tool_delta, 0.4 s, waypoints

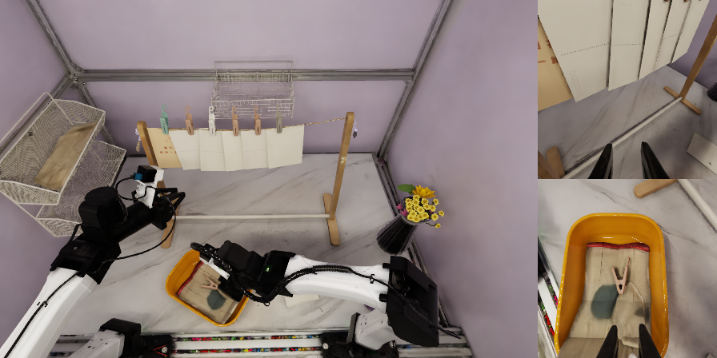R -112 744 267, -53 80 28, 45 -1 89, 17. L -233 573 417, 56 30 78, 82 -8 -56, 23. Camera 888, 0 77 63, 100 -1 0

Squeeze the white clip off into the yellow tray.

R544464570498509504496 L532511487495512509501
